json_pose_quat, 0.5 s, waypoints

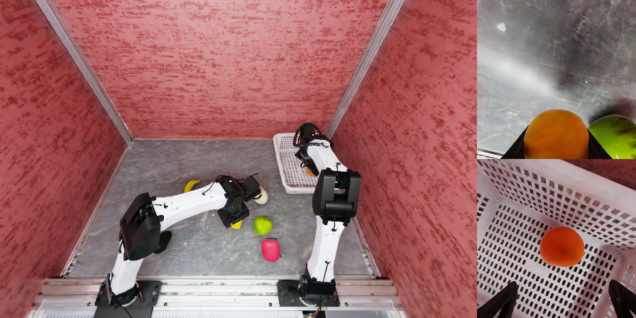R 486 -411 103, 24 -42 -87, -87 -50 0, 90. L 233 -52 73, 3 -5 -100, 50 -87 5, 44. Camera -51 -62 800, 63 0 -77, 0 -100 1
{"right": {"position": [0.486, -0.411, 0.103], "rotation": [0.126, 0.837, -0.485, 0.219], "gripper": 0.090}, "left": {"position": [0.233, -0.052, 0.073], "rotation": [0.026, 0.966, 0.258, 0.006], "gripper": 0.044}}

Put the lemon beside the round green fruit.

{"right": {"gripper": 0.091}, "left": {"position": [0.228, -0.056, 0.029], "rotation": [0.005, 0.967, 0.253, -0.002], "gripper": 0.040}}
